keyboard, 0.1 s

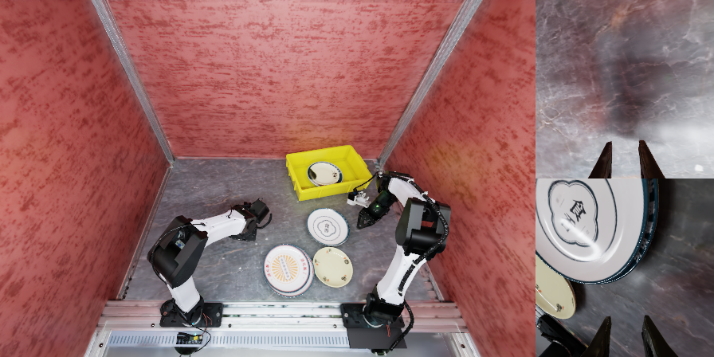R 393 816 429, -31 93 -19, 75 36 55, 27. L -101 854 405, -20 93 30, 97 22 -4, 24. Camera 889, 1 77 64, 100 -1 0

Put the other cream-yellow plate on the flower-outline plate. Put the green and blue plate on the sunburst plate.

R> a1 s8 k1 e1 j1 L> a11 r1 s4 e1 j2
